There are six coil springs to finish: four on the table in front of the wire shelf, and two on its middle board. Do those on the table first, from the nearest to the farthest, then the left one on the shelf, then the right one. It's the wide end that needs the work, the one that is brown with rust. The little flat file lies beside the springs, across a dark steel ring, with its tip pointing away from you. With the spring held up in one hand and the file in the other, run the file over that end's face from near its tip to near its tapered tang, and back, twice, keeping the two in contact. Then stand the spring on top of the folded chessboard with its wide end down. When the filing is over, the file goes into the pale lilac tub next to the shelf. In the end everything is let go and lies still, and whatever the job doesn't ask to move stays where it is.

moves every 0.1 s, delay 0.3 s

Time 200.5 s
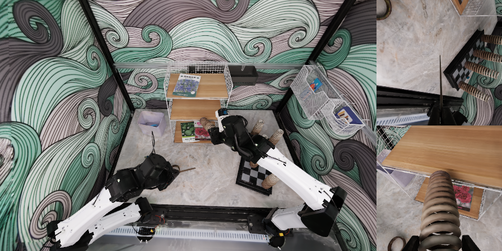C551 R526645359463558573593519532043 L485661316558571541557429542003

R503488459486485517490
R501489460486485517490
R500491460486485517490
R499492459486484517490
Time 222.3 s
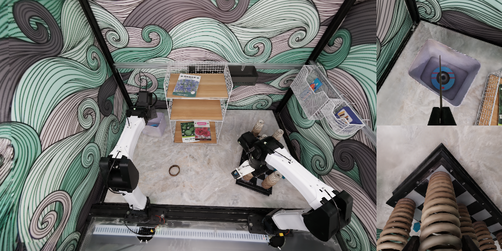C551 R575683325518598507460500592043 L439658401477572566594500533003

hold
R500501502500500500524 L499513509497497499498
R499501502500500500524 L498525517494493498498
R499501501500500500519 L497531521493492497498
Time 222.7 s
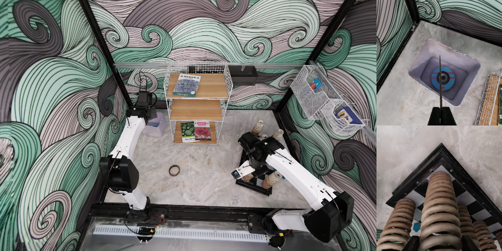C551 R575683325518598508460500592043 L439658401477572566594500533003

R488495495 L495541525490489496498
R479489489 L494545523488488496498
R476486487498500501500 L494538521490488497498
R472490482497497500500 L494540520490488497498
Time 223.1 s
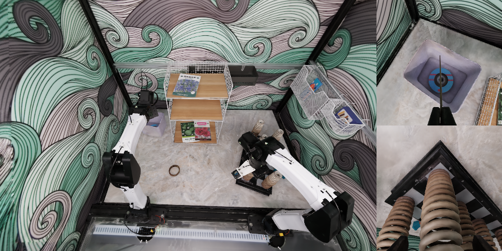C551 R575682325519598509460499592065 L439664406476575562593499537003

R473495480495495499500 L493541517489488497498
R472498479495493499500 L493540517489488497498
R482501485496496499500 L491539512490491499498
R492503490496500499500 L491536506492494500498
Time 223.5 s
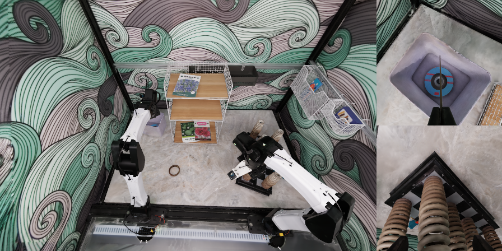C551 R567676323517598513455496589065 L439672413475580555589497545003

R498505494496502499500 L492531502494496501498
R499505495496502499500 L494524502496497501498
R498505496497502499500 L495526503496498502498
R498505496497502499500 L496528503495498502498
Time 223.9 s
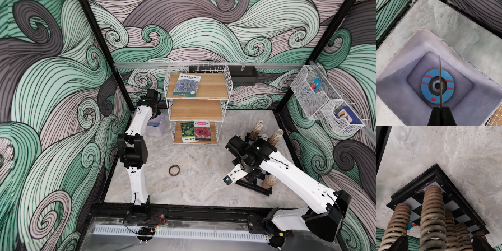C551 R562675320517598514449497586065 L437680417473583548586498551003

R498504497 L495528504495498502498
R498503497 L495529504495498502498
R499501498 L494530503495498502498
R499501498 L495529503496498502498
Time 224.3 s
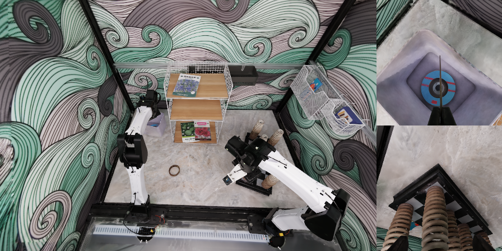C551 R562676320518598512451498587065 L437682418473583549585497552003

L495527503496499502498
L496525503496499502498
L497522502495499502498
L497521502495499502498
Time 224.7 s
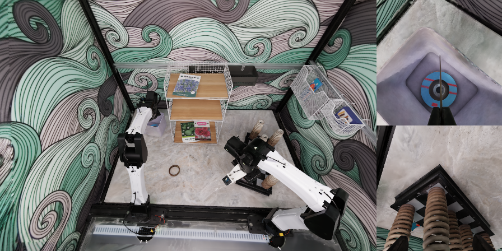C551 R562676319518598511451499587065 L436685419473583548585497553003

L497521502495499501498
L497519502496499501498
L498514501497499501498
L498506501
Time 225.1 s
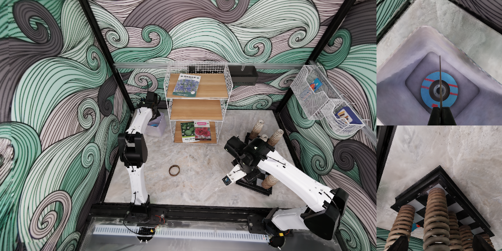C551 R561676319518598511451499587065 L435687419473584547585498553003

L499506500
L499506499
L499506498
L500506498
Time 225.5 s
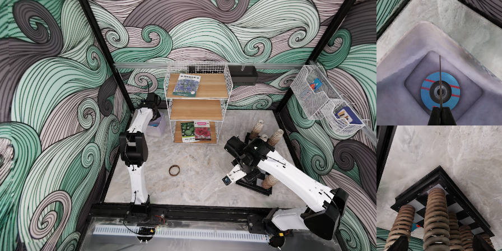C551 R561676319518598511451499587065 L435689420472584546585499553003

L500505498498500501516
L499505498498500501516
L500505498498500500512
L501497498
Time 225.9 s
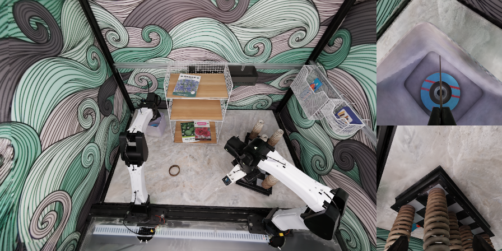C551 R561676319518598511451499587065 L435689420472584546585499553004

L501491498
L501491498
L504481494
L507472490
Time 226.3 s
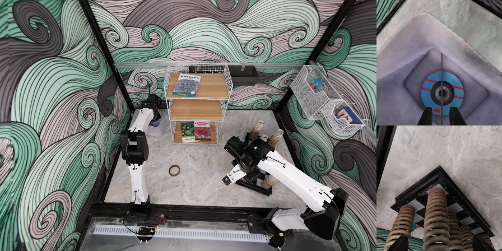C551 R561676319518598511451499587065 L435693420471585543584502554017

L510462486
L513451485504500500500
L516436481505500500513
L520428477505500500513
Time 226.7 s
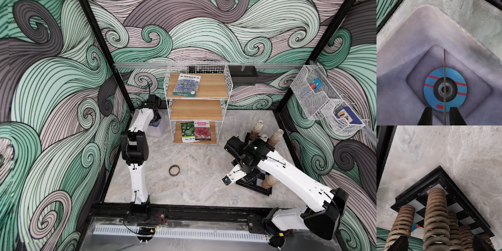C551 R561676319518598511451499587065 L435693417471587541584504554017

L516444480504500500507
L508464484
L503485488
L502494493
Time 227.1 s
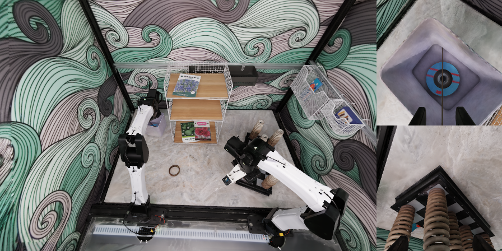C551 R561676319518598511451499587065 L439678414471585544585502553030

L502493496
L502492497
L502492498
L501492499
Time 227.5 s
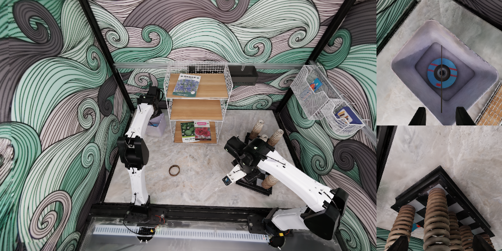C551 R562676319518598510451500587065 L440673411471585543585502553030

L500492500
L500493500
L500495500
L500497500
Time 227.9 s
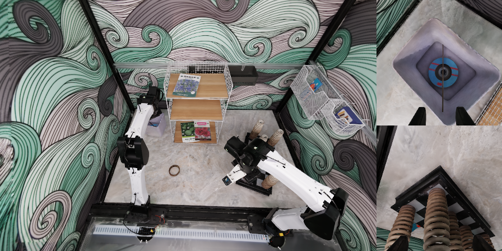C551 R562676319518598510451500587065 L440673411470585543584502554030

hold
hold
hold
hold
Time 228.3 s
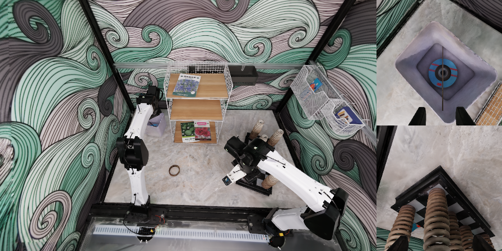C551 R562676319518598510451500587065 L440671410470585544584501554030

hold
hold
hold
hold
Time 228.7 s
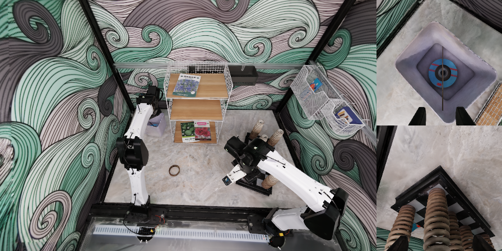C551 R562676319518598510451500587065 L440671410470585544584501554030

hold
hold
hold
hold
